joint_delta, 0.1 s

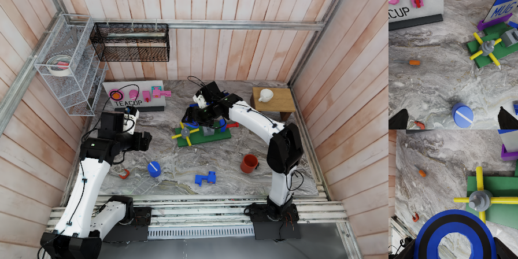R joints 36 110 96 -42 -23 35, 356 33 172, 18 61 -77, 19 -79 -58, 79. L joints -9 53 60 -56 9 1, 247 239 237, 61 -25 -75, -26 -96 11, 93. Camera -180 50 950, 54 -3 -84, -3 -100 2

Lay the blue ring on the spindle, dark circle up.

R549509448631692283490 L523486492448479586501
